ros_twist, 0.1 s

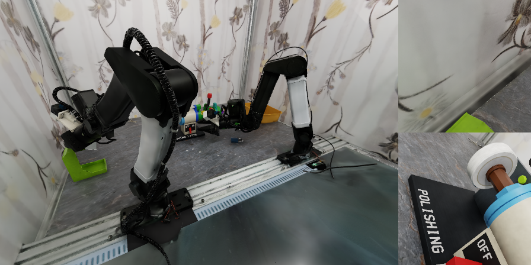R 299 29 87, 55 81 -20, 72 -34 61, 33. L 276 527 134, 56 67 -49, 77 -64 0, 22. Camera -328 326 430, 80 -37 -48, -42 -91 0

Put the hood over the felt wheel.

right_twist: {linear: {x: 0.000, y: 0.000, z: 0.000}, angular: {x: 0.00, y: 0.00, z: 0.00}}
right_gripper: {position: 0.034}
left_twist: {linear: {x: 0.000, y: 0.000, z: 0.000}, angular: {x: -0.01, y: -0.01, z: 0.02}}
left_gripper: {position: 0.000}
